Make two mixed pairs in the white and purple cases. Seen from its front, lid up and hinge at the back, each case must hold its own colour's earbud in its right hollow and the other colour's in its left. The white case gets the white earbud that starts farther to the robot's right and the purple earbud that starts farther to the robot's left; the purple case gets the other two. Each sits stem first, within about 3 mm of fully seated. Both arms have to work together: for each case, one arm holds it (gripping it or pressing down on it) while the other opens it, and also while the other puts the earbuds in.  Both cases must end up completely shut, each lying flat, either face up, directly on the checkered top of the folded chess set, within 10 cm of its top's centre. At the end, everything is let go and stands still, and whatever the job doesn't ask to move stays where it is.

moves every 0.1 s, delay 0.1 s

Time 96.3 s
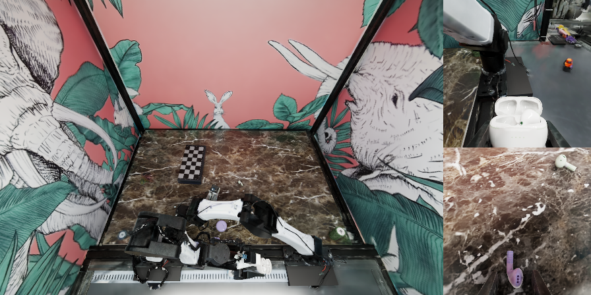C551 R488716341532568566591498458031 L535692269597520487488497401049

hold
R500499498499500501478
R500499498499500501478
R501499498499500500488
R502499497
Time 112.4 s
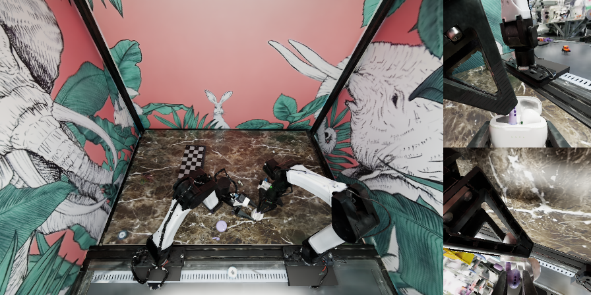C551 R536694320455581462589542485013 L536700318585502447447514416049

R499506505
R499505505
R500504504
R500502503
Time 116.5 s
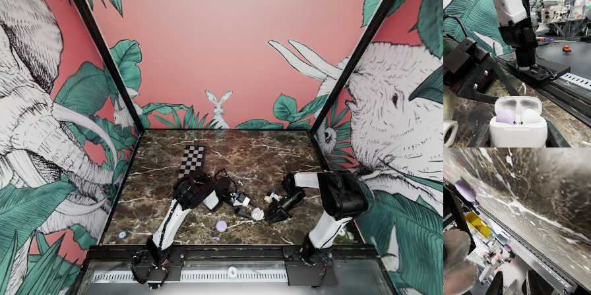C551 R546704313430554452569568475022 L536700318585501447447514416049

R499496497
R500498498
hold
hold
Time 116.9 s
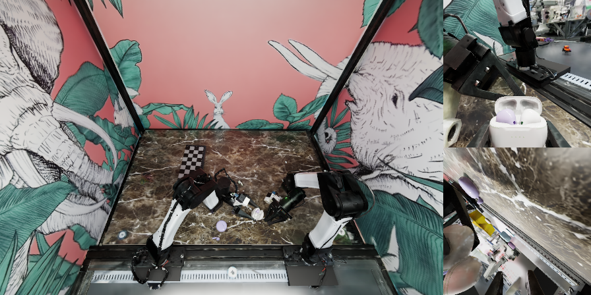C551 R546703312429551452568568472022 L536700318585501447447514416049

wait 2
R497501503501500503500
R493501505502501506500
R490500507502501506500
R490500508501501504500
R491499507
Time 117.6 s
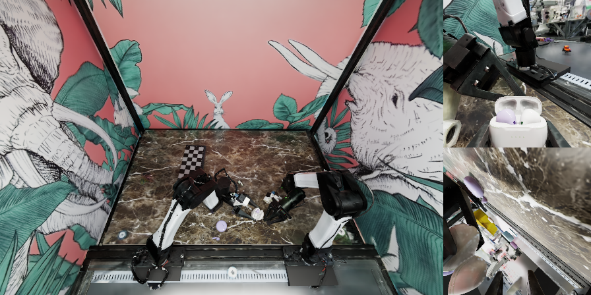C551 R544702313427548452565570472022 L536700318585501447447514416049

R493498508
R495496508
R496494508
R496492507
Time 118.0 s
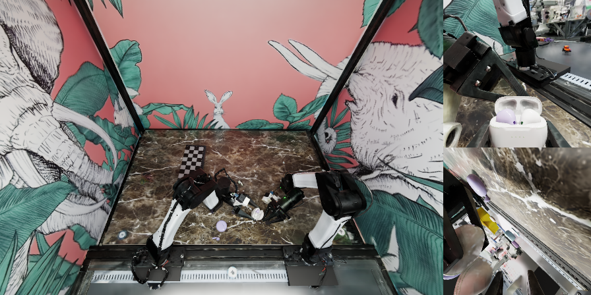C551 R543702312426547452564571472022 L536700318585501447447514416049

R495489507
R495488507
R494488507
R495491508
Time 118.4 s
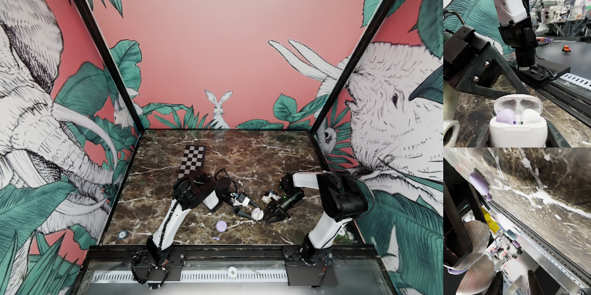C551 R542700312427547452564571472022 L536700318585501447447514416049

R496493507
R496495507
R497496506
R497497506
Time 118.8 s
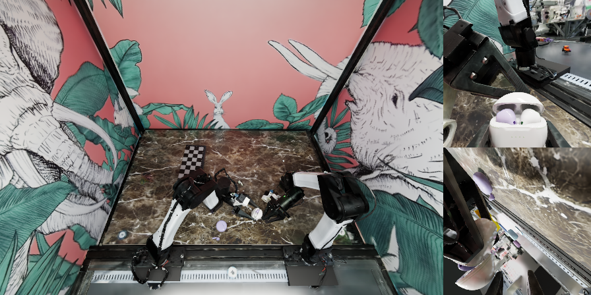C551 R542699313426547452564571472022 L536700318585501447447514416049

R497497506
R498497506
R498498504
R499499502
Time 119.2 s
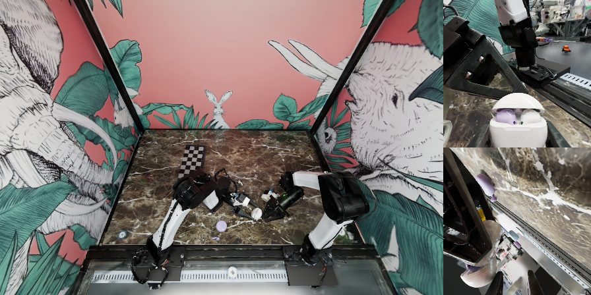C551 R541698314426548453564572472022 L536700318585501447447514416049

hold
hold
hold
hold
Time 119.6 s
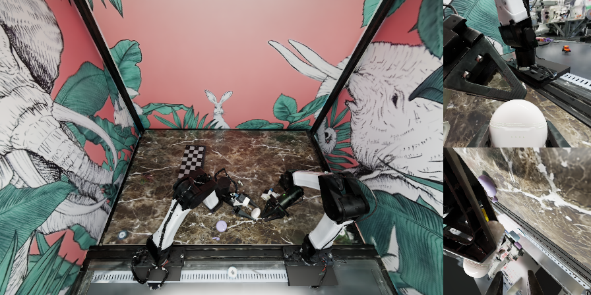C551 R541698314426548453564572472022 L536700318585501447447514416049

hold
R511497498 L490500512500497504490
R522493495 L479500523500493509490
R531490492 L471499531501491512490
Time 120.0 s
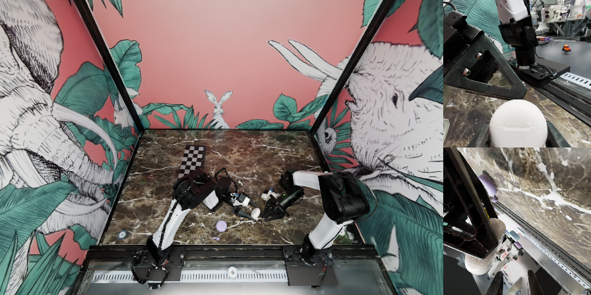C551 R542697314425547454563572471022 L535700320585503448448513416049

R525493490 L466500533501490514490
R515496488500495499500 L465508529499491517490
R508499489500494499500 L466514526496492519490
R506500491499495499500 L464513525496492519490
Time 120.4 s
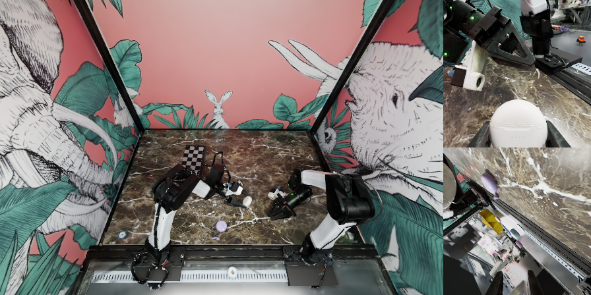C551 R548695315423547456562573471022 L526697332590514459458511410049

R505501493499496498500 L463511524496493519490
R504501494499497498500 L462508522496493518490
R503502495 L463505522496493517490
R503501497 L462503521496493517490
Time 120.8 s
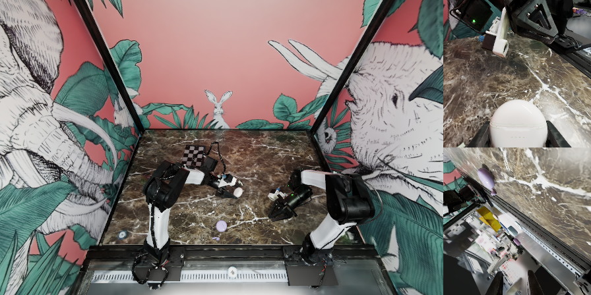C551 R548695313425547454563573472022 L516700344591529469466504406049

R502501497 L463501522497493517490
R501500498 L464499523497492516490
L464500523497492516490
L465500523496492516490
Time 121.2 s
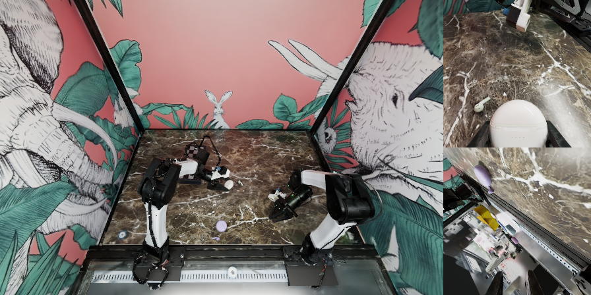C551 R549695313426548453564572473022 L507700353588541477475500403049

L465500524497492516490
L465501525496492516490
L464504523495491516490
L464507523494491516490
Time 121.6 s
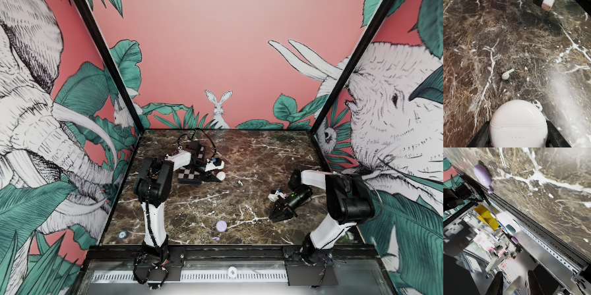C551 R549695312426548452564572473022 L495698366582556488486500401049

L464511523493491517490
L464512524492491517490
L464511524492490516490
L464510523492490516490
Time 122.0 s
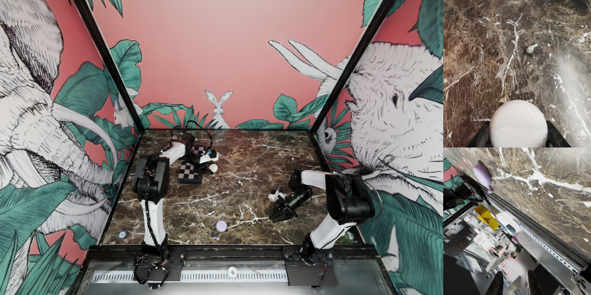C551 R549695312426548452564572473022 L485698377574568497497499400049

L464510522492490516490
L464511523492489516490
L463511522492489516490
L463511522492488516490
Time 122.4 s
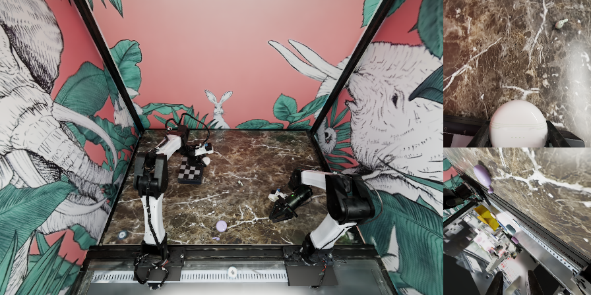C551 R549695312426548453564572473022 L476697386564577504506500400049

L463511523492488516490
L463512522492488515490
L466512519491489514490
L473513510491491510490
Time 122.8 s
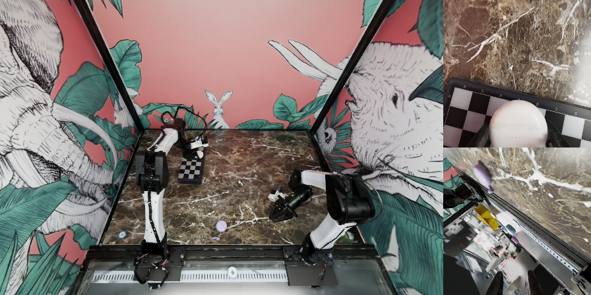C551 R549695312426548453564572473022 L465697397551585510517502401049

L478516505491493509490
L482519501491494507490
L484520503492494506490
L486518501493495505490
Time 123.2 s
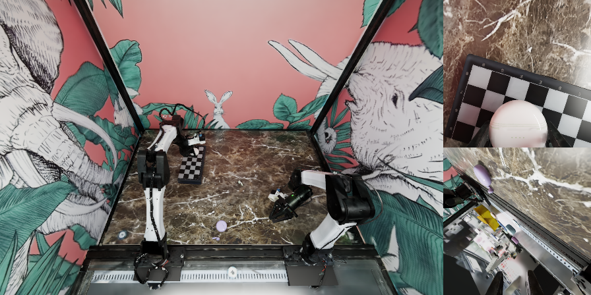C551 R549695312426548453564572473022 L458699403541590512523502403049

L489518498494496503490
L493518496494497502490
L496519495495498501490
L497521495495498500490
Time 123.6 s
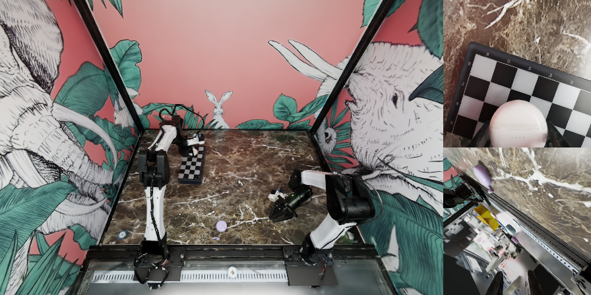C551 R549695312426548453564572473022 L456701404537592512526502403049

L497523495495498500490
L498523496495498500490
L498519496495498499490
L498517496495499499490
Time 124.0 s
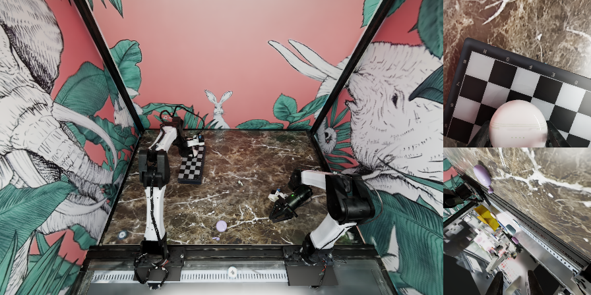C551 R549695312426548453564572473022 L455704404536592512526502404049

L498517494495499499490
L498516494495499499490
L498516494495499499490
L498514494495499499490
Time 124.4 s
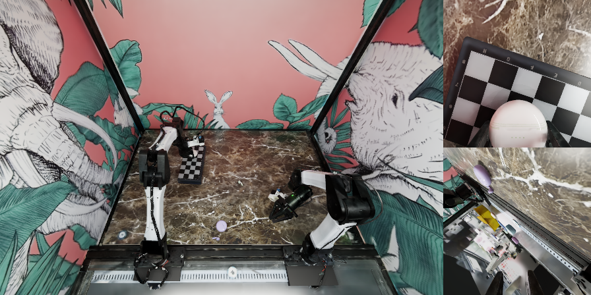C551 R549695312426548453564572473022 L455705404536592512526502404049

L498512495495499499490
L500509495496499499490
L501504496
L502499497
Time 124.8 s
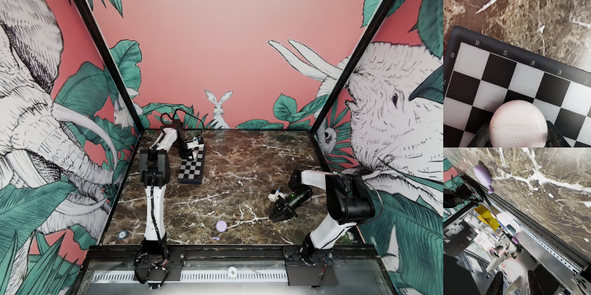C551 R549695312426548453564572473022 L454708404536593509527499404049

L502498498
L502498498
L502498499
L502498500
L501498500
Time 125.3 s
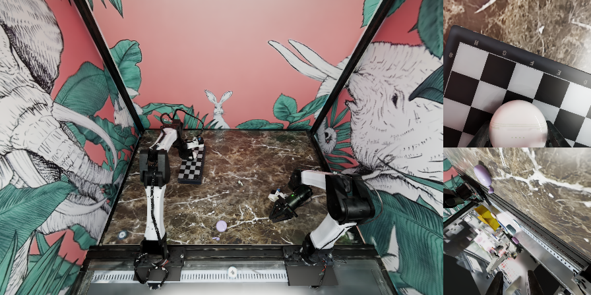C551 R549695312426548453564572473022 L455708404537593509528498404049

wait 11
L500500501
L500501500
L500501500500500500525
L500501500500500500525
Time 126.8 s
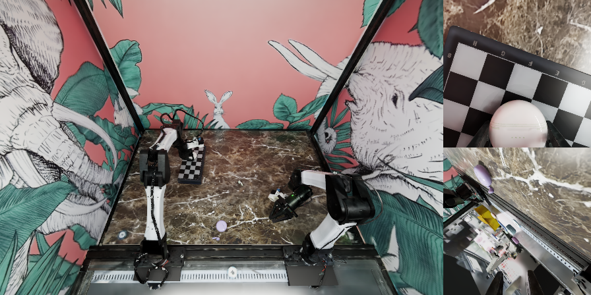C551 R549695312426548453564572473022 L455708403537592508528497404050

L500501499500500500523
hold
hold
hold
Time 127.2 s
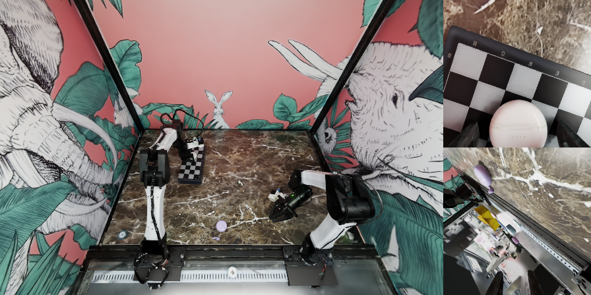C551 R549695312426548453564572473022 L455708403537592508528497404073

R496495505502500500500 L498489498
R493489509504500499500 L496476498
R490484514506500499504 L494465498
R489481517507500499500 L493457499
R488480517506500499505 L498465484500499500500
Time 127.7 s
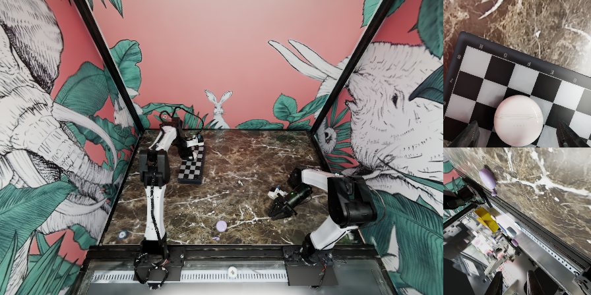C551 R548693314426550455564572475023 L455705403537592508528497404073

R488480515504500498500 L504474469
R489482514504500498500 L511485457499498500500
R491484512503501499500 L516488460502497500500
R492486511503501499500 L520491466505496500500
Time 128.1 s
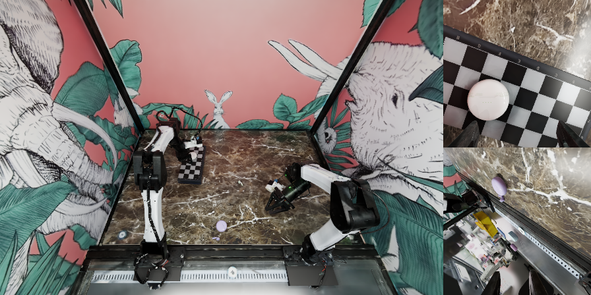C551 R544687319427555459566573481027 L455698392537593503529492405073

R493489508 L517493482507497501500
R492488509503500499506 L515496483507496501500
R492487510503500499506 L514498482507496501500
R491486511504500499500 L516500472505495501500
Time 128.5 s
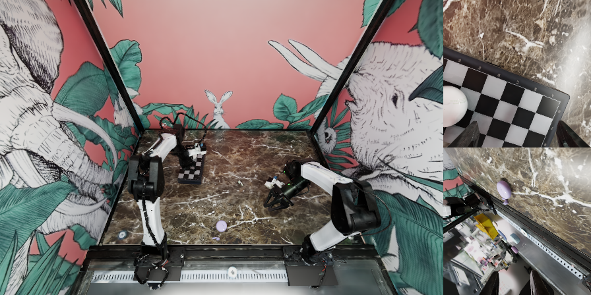C551 R543684321428556460566573482031 L461698380538592505531492405073

R493488509504500500500 L513496481506496502500
R493488509504500500500 L513495483507496502500
R493488510504500500500 L513497481506495502500
R491486512505499500500 L514500471505495502500
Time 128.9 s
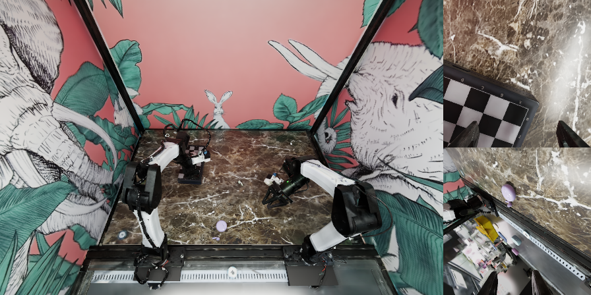C551 R541682324428558462567572483032 L466699370538592506533493406073

R492488510505499500500 L511498479505496502500
R492488510505499499505 L511498481506495502500
R492488510505500499505 L512499481506494502500
R492486512506500499500 L515502471505494502500
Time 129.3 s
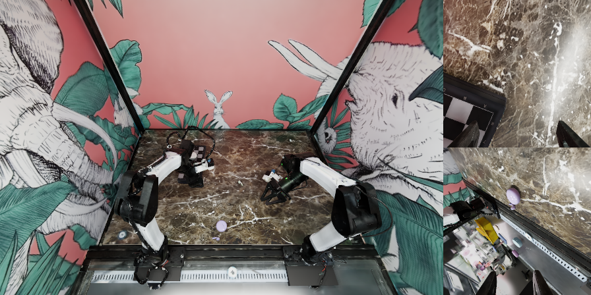C551 R540679326428559464567573486035 L471700359537592507535493407073

R494489510505499499500 L512500479505495502500
R494489511506499499500 L511499481505494502500
R493489511506499498500 L512500481505494502500
R492488512506499498500 L514503472505494502500
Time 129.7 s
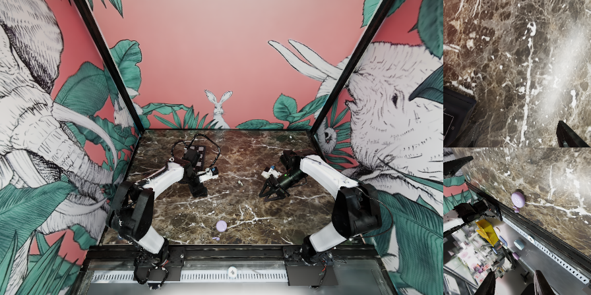C551 R538676328428561466567573488036 L476701348536593508537493407073

R494491510505499498500 L512501479505495501500
R495492511506499498505 L511500481505493501500
R494492511506499497505 L513501481505492501500
R493490513507499497500 L515503473505493501500
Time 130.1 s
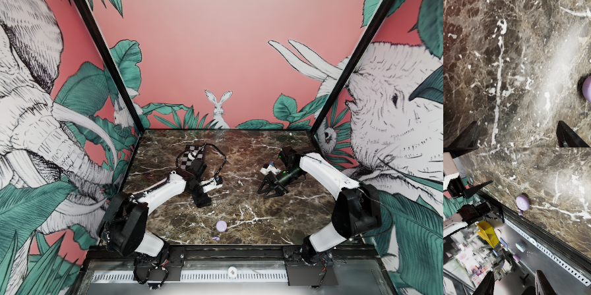C551 R536672330428562468567573490039 L480703337536593509539494408073

R494492511506499497500 L512501480505494501500
R495492512506499497500 L511500483505492501500
R494492512506499497500 L513501482505491500500
R493491514506499497500 L515503475505492501500
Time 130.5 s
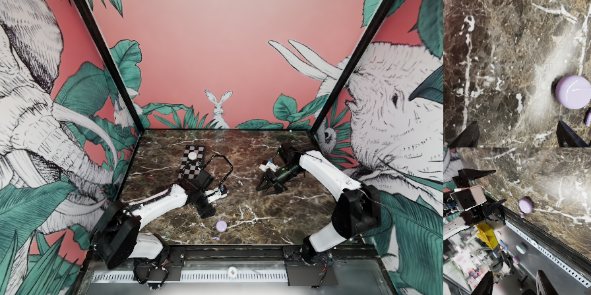C551 R534669332428563470568573493041 L485704326534593509540494409073

R494494512505499497500 L512502481505492500500
R495497512505500497505 L510500487506491500500
R496499511504499497505 L509500492506491499500
R495499511504499497500 L509499492506492499500
